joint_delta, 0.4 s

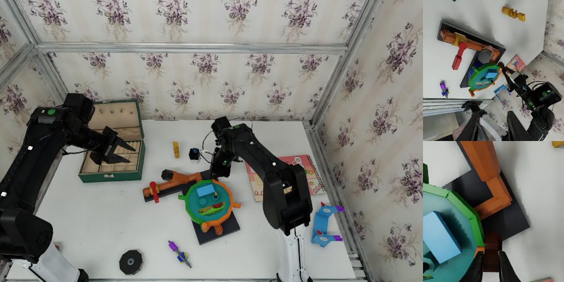R joints 23 120 103 -64 -14 -56, 385 -86 98, 5 30 -95, 99 -16 0, 16. L joints -4 99 105 -81 38 -59, 343 180 265, 18 -62 -76, 71 -45 54, 31. Camera -113 -62 867, 65 -1 -76, 0 -100 2

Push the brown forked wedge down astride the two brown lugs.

R499518490496510499486 L500500500500500500499
